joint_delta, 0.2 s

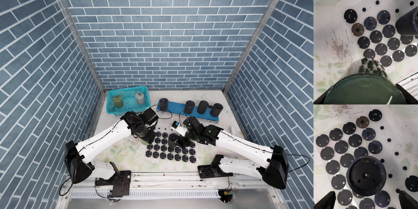R joints 46 59 41 -38 -5 -7, 178 -100 135, 32 46 -83, 81 -59 -2, 85. L joints -52 78 73 -71 -5 -17, 179 100 190, 22 -12 -97, -57 -82 -3, 78. Camera -154 53 883, 63 -3 -78, -6 -100 -1

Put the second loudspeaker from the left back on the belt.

R512539517544521526501 L502476498510503506489
